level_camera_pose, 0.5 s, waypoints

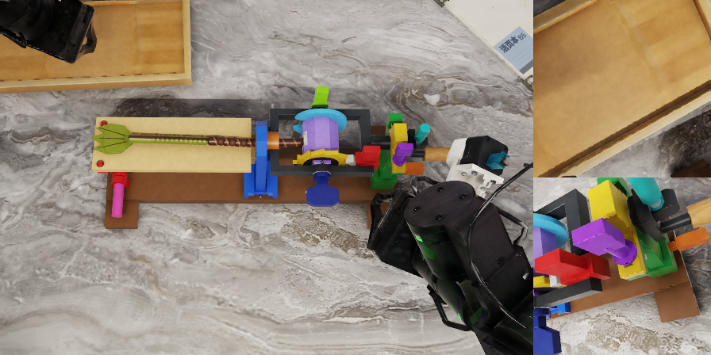R 160 695 233, -21 72 66, 87 44 -21, 51. L -218 726 466, 24 93 29, 90 -10 -43, 43. Camera 834, 2 93 36, 100 -3 0
R540674308479572566587544479051 L445682367524593529590490457043

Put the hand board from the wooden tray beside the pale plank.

R546678309455571555569566471052 L427691383498595531600500506044
